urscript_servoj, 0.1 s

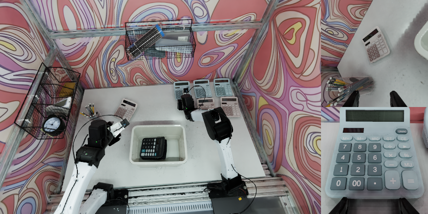R joints 18 135 81 19 14 11, 577 -162 13, 84 0 -55, 0 -100 0, 55. L joints -13 50 49 -34 -3 51, 289 245 236, 79 -14 -60, -57 -53 -63, 36. Camera -128 24 997, 56 -2 -83, -6 -100 -2
servoj([0.3092, 2.3607, 1.4158, 0.3334, 0.2498, 0.1914]) # right
rq_move(108) # right
servoj([-0.2243, 0.8784, 0.8513, -0.5995, -0.0447, 0.8882]) # left
rq_move(160) # left

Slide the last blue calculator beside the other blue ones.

servoj([0.3053, 2.3776, 1.4276, 0.3484, 0.2560, 0.1831]) # right
rq_move(105) # right
rq_move(159) # left
